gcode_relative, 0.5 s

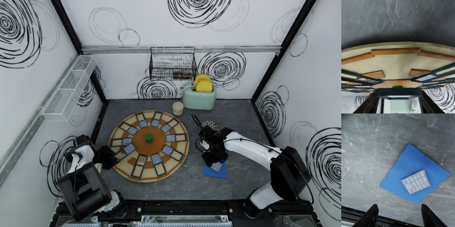R 211 -150 87, -1 -2 -100, 43 -90 1, 62. L 235 366 84, 36 -35 -86, 75 66 4, 54. Camera -123 66 885, 64 0 -77, 0 -100 0

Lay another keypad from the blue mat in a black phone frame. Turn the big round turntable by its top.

T1 G91 G1 X6.2 Y-33.6 Z-25.1 A0.2 B0.1 C18.3 S62.9
T2 G91 G1 X0.8 Y0.3 Z-15.5 A0.1 B-0.1 C-0.2 S42.4
